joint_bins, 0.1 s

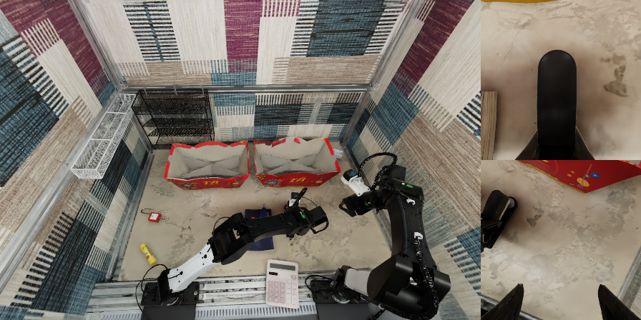R joints -25 72 67 -67 -20 -47, 264 -365 194, 39 18 -90, 43 -90 1, 77. L joints -68 143 119 -49 -30 -59, 276 -170 33, 55 -5 -83, -9 -100 0, 26. Camera -106 46 903, 64 0 -77, -1 -100 -1

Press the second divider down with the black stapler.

128 128 128 128 128 128 211 128 126 135 118 128 128 59
